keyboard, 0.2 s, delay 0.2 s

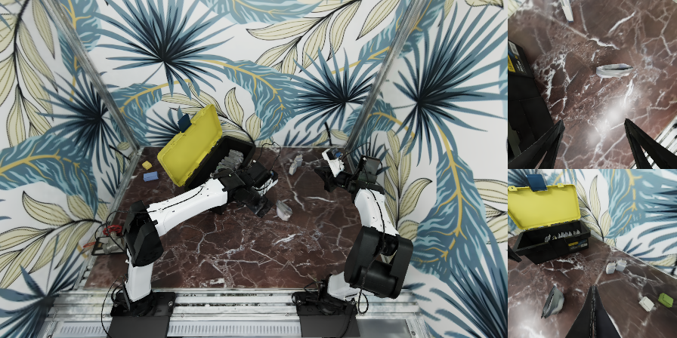R 240 659 520, -62 38 69, 74 0 67, 0. L 25 720 419, 32 89 31, 68 1 -74, 82. Camera 894, 0 78 62, 100 0 0

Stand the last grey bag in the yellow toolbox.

L> d11 f11 s6 e1
